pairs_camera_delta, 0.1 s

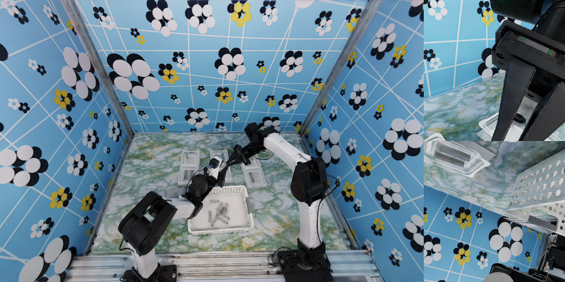R 81 107 836, -79 55 28, 45 82 -34, 11. L 57 110 810, 61 -60 52, 79 43 -43, 32. Camera 878, 1 -66 -75

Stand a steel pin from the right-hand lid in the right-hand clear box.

R: position x=+0 y=+0 z=+0 grip=-11 | L: position x=+2 y=+2 z=+1 rotation rx=-0.1 ry=-0.3 rz=+0.6 grip=-1
